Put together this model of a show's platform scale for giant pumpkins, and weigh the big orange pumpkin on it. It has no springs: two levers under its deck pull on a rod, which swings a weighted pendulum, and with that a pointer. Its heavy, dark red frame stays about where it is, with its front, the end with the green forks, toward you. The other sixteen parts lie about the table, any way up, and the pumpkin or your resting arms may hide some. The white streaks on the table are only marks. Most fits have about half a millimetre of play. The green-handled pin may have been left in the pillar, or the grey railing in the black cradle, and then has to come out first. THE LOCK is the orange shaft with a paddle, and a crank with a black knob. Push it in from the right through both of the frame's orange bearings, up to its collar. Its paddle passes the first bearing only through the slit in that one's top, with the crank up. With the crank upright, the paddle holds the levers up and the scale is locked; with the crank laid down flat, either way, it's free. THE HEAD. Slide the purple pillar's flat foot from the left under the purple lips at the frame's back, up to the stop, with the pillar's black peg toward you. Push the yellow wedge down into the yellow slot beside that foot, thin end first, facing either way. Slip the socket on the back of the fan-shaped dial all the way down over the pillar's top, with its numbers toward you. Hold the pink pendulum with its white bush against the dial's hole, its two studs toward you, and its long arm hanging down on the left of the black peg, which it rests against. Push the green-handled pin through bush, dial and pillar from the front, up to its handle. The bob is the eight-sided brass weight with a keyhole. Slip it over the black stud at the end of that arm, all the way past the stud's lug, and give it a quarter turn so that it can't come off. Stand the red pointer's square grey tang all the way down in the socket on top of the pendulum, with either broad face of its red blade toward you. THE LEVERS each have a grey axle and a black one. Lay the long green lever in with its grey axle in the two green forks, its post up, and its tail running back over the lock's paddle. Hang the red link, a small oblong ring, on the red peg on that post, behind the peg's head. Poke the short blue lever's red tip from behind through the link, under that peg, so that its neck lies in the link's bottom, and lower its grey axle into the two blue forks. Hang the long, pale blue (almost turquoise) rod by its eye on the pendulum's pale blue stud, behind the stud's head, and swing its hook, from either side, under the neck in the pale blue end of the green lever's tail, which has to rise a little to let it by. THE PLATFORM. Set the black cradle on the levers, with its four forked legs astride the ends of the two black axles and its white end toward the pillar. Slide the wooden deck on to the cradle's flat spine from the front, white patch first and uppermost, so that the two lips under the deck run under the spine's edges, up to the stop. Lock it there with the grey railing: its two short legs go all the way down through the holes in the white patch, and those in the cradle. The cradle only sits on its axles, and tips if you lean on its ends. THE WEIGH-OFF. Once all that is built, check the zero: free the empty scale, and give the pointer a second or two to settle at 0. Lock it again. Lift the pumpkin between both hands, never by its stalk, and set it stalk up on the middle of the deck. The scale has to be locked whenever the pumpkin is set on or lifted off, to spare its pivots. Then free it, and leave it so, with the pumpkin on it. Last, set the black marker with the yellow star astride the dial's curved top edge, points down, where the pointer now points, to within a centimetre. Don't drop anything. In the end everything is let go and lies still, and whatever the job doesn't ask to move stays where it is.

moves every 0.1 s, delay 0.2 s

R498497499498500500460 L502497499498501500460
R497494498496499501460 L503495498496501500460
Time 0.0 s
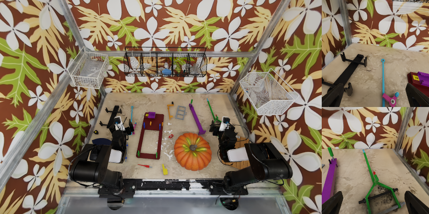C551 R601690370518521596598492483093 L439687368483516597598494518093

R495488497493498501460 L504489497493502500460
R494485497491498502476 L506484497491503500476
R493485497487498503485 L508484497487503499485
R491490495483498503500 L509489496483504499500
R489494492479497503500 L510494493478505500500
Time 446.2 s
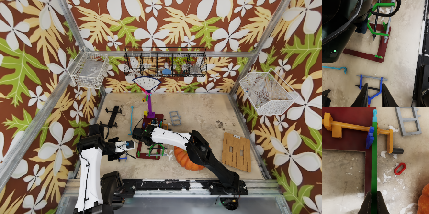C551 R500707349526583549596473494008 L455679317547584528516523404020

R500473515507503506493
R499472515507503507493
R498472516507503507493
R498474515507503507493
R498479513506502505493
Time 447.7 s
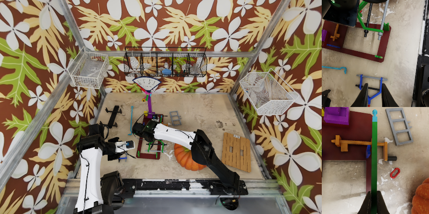C551 R499698352522582553597480490008 L455679317547584528516523404020

R500505499
R500505499
R491505499499498502493
R481505498498498505493
R470503499497497510493
R464502500495497513493
R465504499493497514492
R467505499493497515492
R476514498493497510492
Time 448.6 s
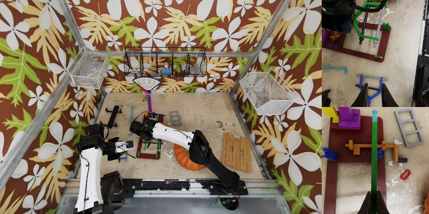C551 R490698355513584554599491490008 L455679317547584528516523404020

R483520497494497507492
R487524496495497504493
R491525496496497503492
R495526495496497501492
R496521495496497501492
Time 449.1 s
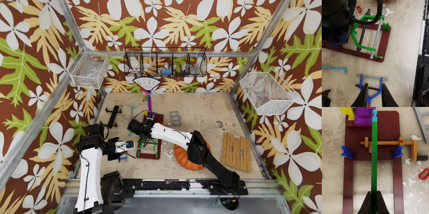C551 R485702355505586551600500491008 L455679317547584528516523404020

R495516496497497501493
R495515496497497501492
R497516496497497500492
R498518495496497500492
R499518495496497500492
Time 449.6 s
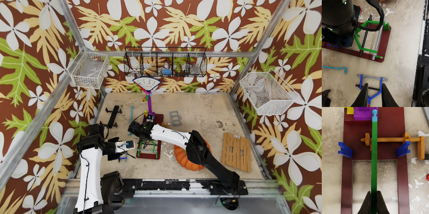C551 R484706355504586551600501492008 L455679317547584528516523404020

R498517495496497500492
R498514495497497500492
R498510496497498500492
R499510496497498499492
R499509496497498499492
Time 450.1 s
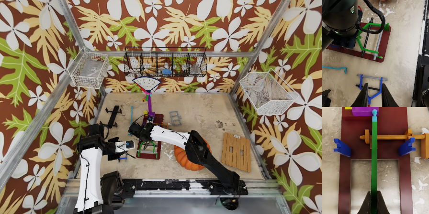C551 R484709355504586551600501492008 L455679317547584528516523404020

R499509496497498499492
R499508496497498499492
R499506496497498500492
R499505496497498500492
R500503498
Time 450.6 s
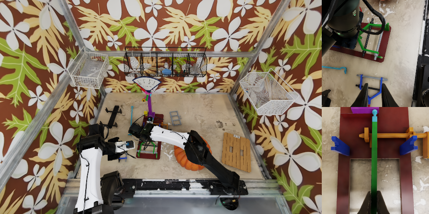C551 R484710354504587550600500492008 L455679317547584528516523404020

R500503498
R501502499
hold
hold
hold
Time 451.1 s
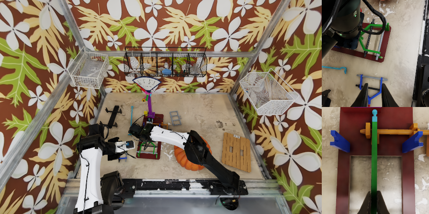C551 R484711353503588548600500494008 L455679317547584528516523404020

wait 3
R501502501
R501505501
R501505502
R500505502
R501507501
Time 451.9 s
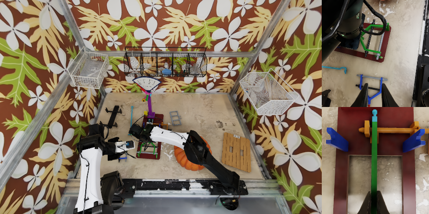C551 R484712353503587549600500494008 L455679317547584528516523404020

R502509500
R502511499
R502511499
R502511499
R502511499
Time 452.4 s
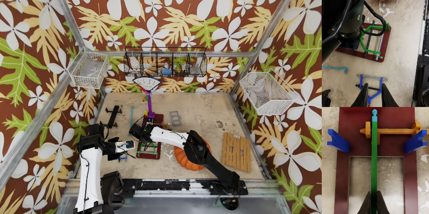C551 R484712354502587549600501494009 L455679317547584528516523404020

R502511499
R502511499
R502511499
R502511499
R503511500
R503511500
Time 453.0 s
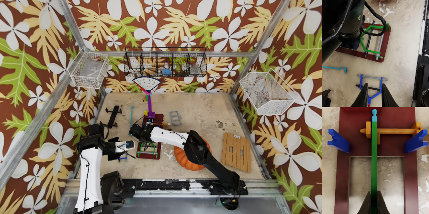C551 R483713354502587550600501494009 L455679317547584528516523404020

R503510500
R503510500
R503510500
R503510500
R504508500
R505506501
R506505501
R507504501
R507506501
R507508501498501498492
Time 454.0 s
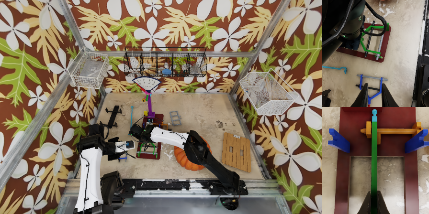C551 R483713354501587550600502494009 L455679317547584528516523404020

R506509501498501498492
R507511501498501498492
R506510501498501498492
R507511501498501498492
R507510501498501498492
R506510501498501498492
